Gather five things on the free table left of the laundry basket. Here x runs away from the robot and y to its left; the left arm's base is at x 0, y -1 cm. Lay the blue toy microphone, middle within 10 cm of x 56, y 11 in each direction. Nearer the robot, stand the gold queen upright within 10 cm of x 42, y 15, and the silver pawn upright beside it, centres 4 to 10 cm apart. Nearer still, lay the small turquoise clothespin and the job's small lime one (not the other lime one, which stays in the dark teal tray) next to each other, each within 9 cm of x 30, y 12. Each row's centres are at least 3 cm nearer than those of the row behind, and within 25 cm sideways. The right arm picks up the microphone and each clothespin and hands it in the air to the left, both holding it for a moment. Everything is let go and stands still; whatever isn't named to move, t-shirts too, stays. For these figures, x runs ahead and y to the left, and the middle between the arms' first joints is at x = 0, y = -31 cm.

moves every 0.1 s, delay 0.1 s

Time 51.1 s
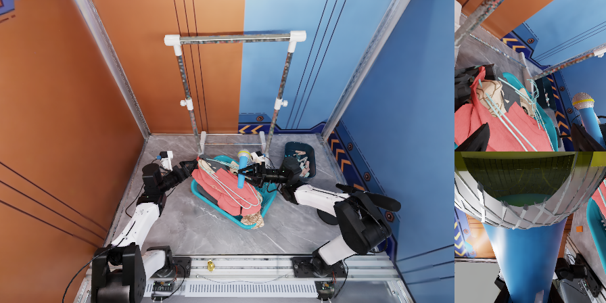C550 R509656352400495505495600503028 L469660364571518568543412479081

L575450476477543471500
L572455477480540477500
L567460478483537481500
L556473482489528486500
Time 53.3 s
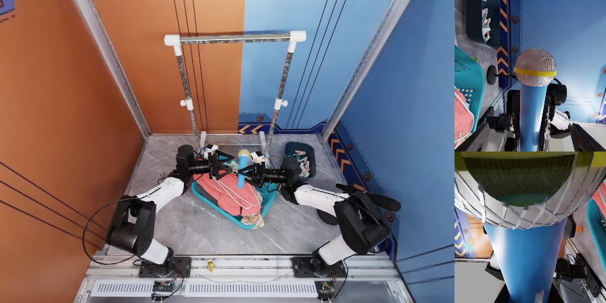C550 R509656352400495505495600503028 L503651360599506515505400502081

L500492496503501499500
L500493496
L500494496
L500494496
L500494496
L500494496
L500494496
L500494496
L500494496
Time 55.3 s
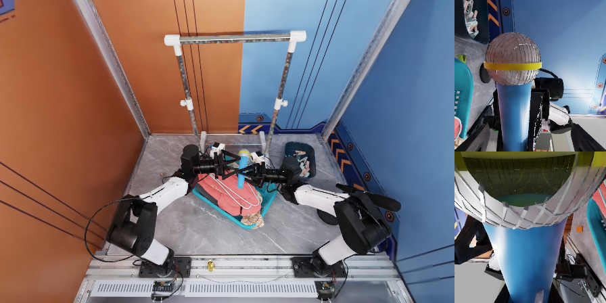C550 R509656352400495505495600503028 L511648356599503510504400497081

L520509513497496501500
L515508512497496501500
L509508512497496501460
L504508512497496501460
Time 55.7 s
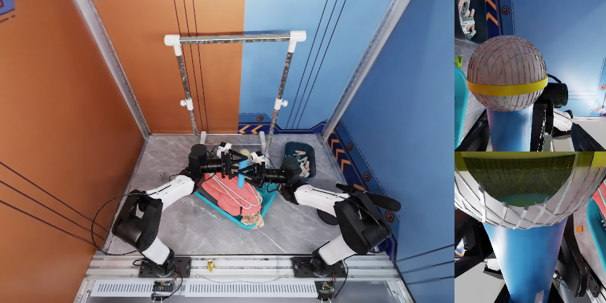C550 R509656352400495505495600503028 L517648357599504510504400497063

L502509510497497501460
R500505500497499499490 L501504509499497500460
R499506500496499498490 L501502508500497499466
R499507500496499498490 L501502508500497499468
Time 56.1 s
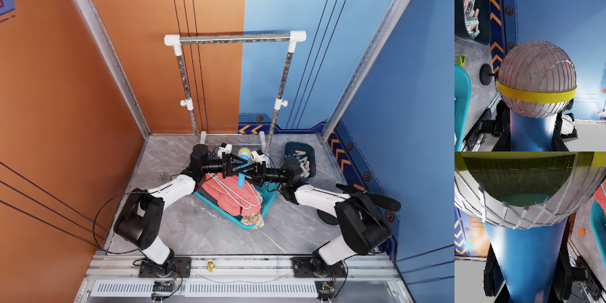C550 R509655353400494505494600506028 L517650358599505510505400499033

R499506500496499499490 L501502508500497499468
R499506501496499499490 L501501508500497499468
R499506501496499498490 L501501508500497499490
R499506501497499499490 L501501508500497499490
R499506501497499499490 L501501508501497499490
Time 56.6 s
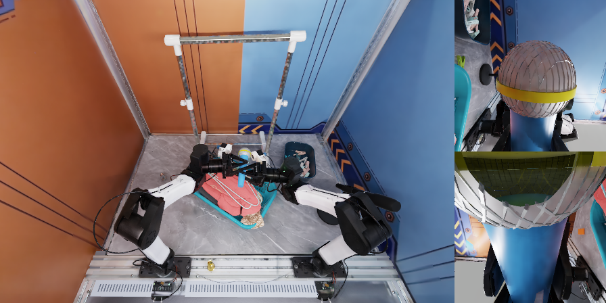C550 R509655353400494506494600505028 L517650358599505510505400500033

R499506500497499499490 L501501507501497499490
R499506500497499499490 L501501507501497499490
R499506500497499499490 L501501507500497500490
R499506501497499499490 L500501507500497500490
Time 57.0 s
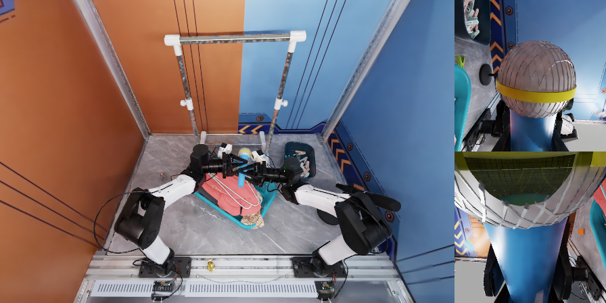C550 R509655353400494506494600505028 L517650358599505510505400500033

R499506501497499499490 L500501507500497500490
R499506500497499499490 L500501507500497500490
R499506500497499499490 L501501507501497500490
R499506500497499499490 L500501507500497500490
R499506501497499499490 L500501507
R499506500497499499490 L500501507
R499505500 L501501507
R499505500 L500500507
R499505501 L500500507
R499505500 L500500507
R499506500 L500500507
R499505500 L500500507
R499505500 L500500506
R499505500 L500500505
R498505499 L500499504
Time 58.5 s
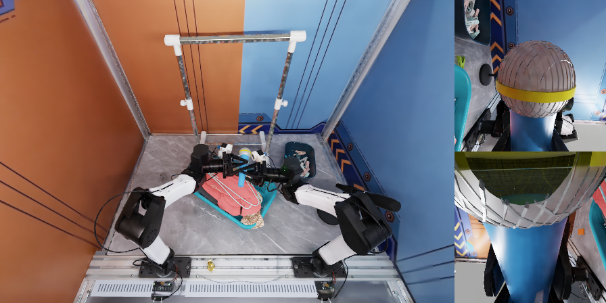C550 R509655353400494506494600504028 L518651359599505510505400500032

R498505499 L500500504
R498505499 L500499504
R498505499 L500499504
R498505499 L500499504
R498504499 L499499504
R498504498 L499498504
R498503498 L499498504
R498503498 L500498503
R498503498499499499525 L500498503
R498503498499499499525 L500498503
R498503498499499499522 L500497503
